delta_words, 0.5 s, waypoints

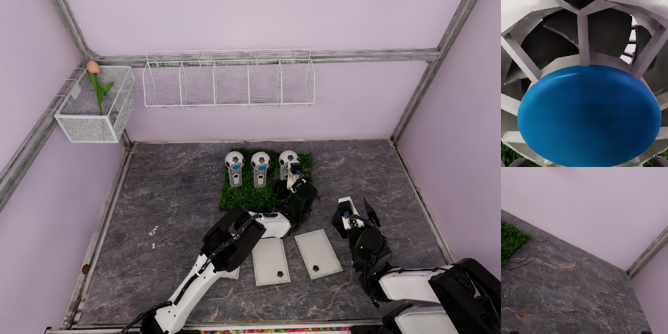R 303 732 459, 8 5 100, 86 -52 -4, 73. L 123 787 626, -16 10 98, 99 5 16, 73. Camera 878, -1 77 64, 100 1 0

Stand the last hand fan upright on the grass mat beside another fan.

R tipaway 0 open 1 L right 3 up 13 near 7 tipaway 1 tipright 2 open 1
